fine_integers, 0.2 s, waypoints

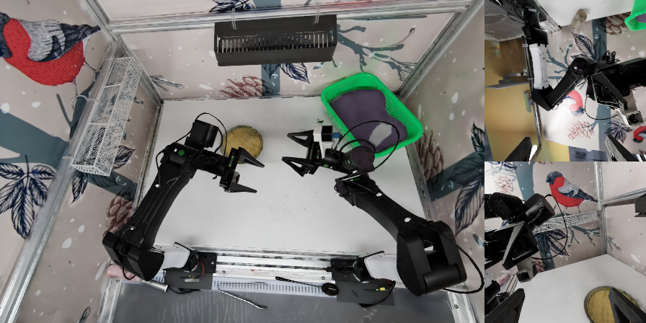R 324 -47 304, 24 96 14, 96 -21 -19, 88. L 221 48 325, -24 -94 -24, 96 -26 8, 72. Camera 5 10 925, 40 12 -91, 5 -99 -11
32363,-4695,30363,-13262,-8449,-13114,8773,22086,4807,32460,16251,11633,-11892,7238

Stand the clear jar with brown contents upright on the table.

34352,-7778,32094,-14458,-6789,-13036,8809,22096,4816,32460,16249,11633,-11888,7160
